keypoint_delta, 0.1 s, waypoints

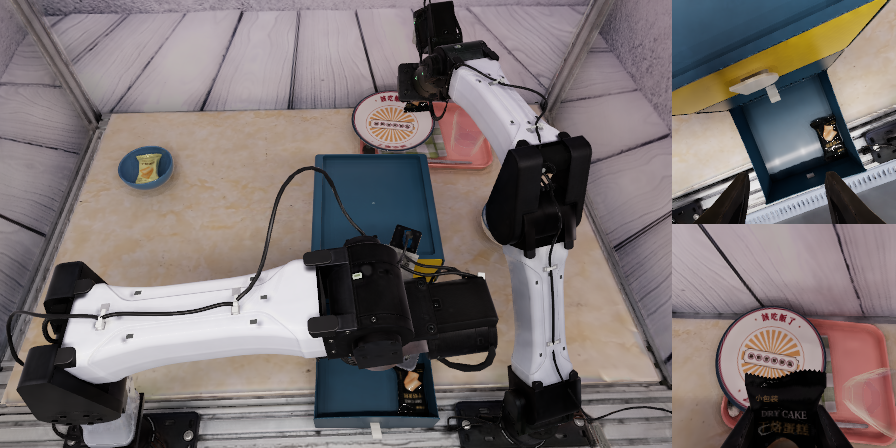R 164 560 726, -3 71 70, 100 -1 5, 37. L 54 529 215, 11 90 43, 94 5 -34, 53. Camera 747, 0 82 57, 100 0 0

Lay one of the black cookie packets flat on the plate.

R488522530499496503490500502 L492494475503492513509499504
